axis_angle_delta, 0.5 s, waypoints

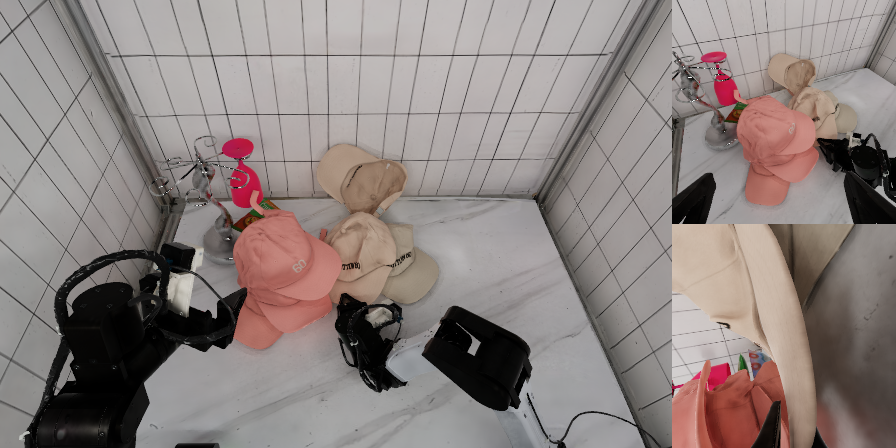R 376 37 43, 91 22 -35, -35 -5 -94, 11. L 215 246 384, 86 -35 -38, -38 -93 0, 91. Camera -96 61 903, 64 0 -77, -1 -100 0

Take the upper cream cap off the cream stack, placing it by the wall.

right position: -0.8 -3.9 -0.7; rotation: -0.69 0.71 0.13 1.9; gripper: 0.8
left position: 0.0 0.0 0.0; rotation: 0.31 0.29 0.91 0.1; gripper: 9.1
